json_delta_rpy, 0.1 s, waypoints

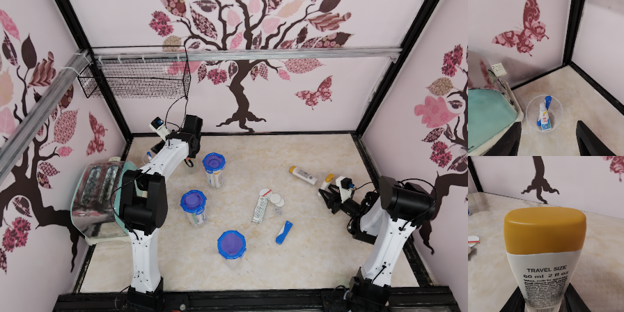R 391 -308 47, 81 56 -16, 56 -83 -2, 39. L 508 336 201, 45 79 -41, 87 -50 -2, 59. Camera -124 55 875, 64 0 -77, -2 -100 -1

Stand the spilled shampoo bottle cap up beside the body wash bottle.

{"right": {"position": {"x": 0.6, "y": -1.0, "z": -2.7}, "rotation": {"roll": -0.3, "pitch": -0.9, "yaw": 0.1}, "grip": 0.28}, "left": {"position": {"x": 0.0, "y": -0.6, "z": 0.4}, "rotation": {"roll": -0.4, "pitch": 0.5, "yaw": -0.2}, "grip": 0.65}}
